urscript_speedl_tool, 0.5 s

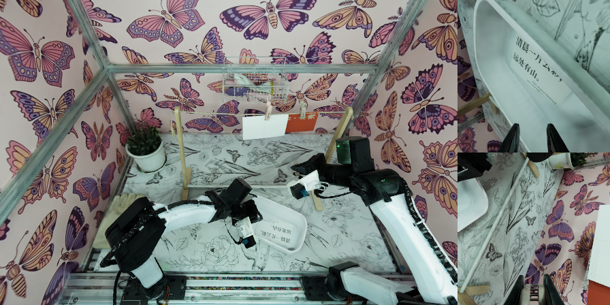R 215 550 392, -58 61 54, -36 -79 50, 18. L 108 770 328, 67 74 7, -73 68 -8, 26. Camera 865, 0 76 65, 100 0 0

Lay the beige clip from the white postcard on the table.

speedl(in_tool([0.000, 0.000, 0.000, 0.00, 0.00, 0.00]), a=5) # right
rq_move(215) # right
speedl(in_tool([-0.012, -0.043, -0.102, 0.10, 0.02, -0.13]), a=5) # left
rq_move(181) # left
